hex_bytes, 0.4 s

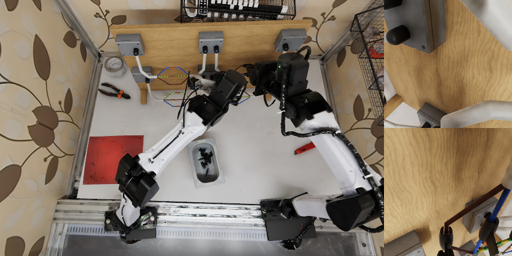R 186 588 402, -38 49 78, 1 85 -53, 1. L 112 626 397, 22 51 83, 0 -85 52, 10. Camera 886, -1 95 32, 100 1 0

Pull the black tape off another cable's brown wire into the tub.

79886469D7C16C980EFFF800800800800800800FFF
